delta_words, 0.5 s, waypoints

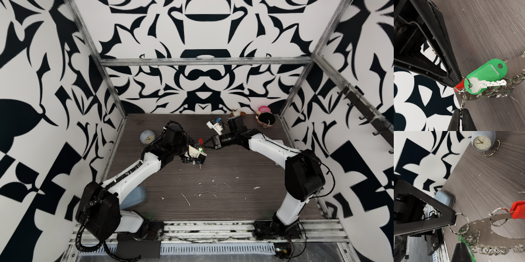R 42 679 454, -91 40 -1, 33 76 56, 1. L -9 672 455, 56 60 57, -37 80 -48, 1. Camera 885, 0 78 62, 100 -1 0

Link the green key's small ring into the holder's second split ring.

R right 6 down 1 near 7 tipaway 1 cw 2 tipleft 2 close 1 L right 1 near 1 tipnear 1 cw 1 tipright 1 close 1
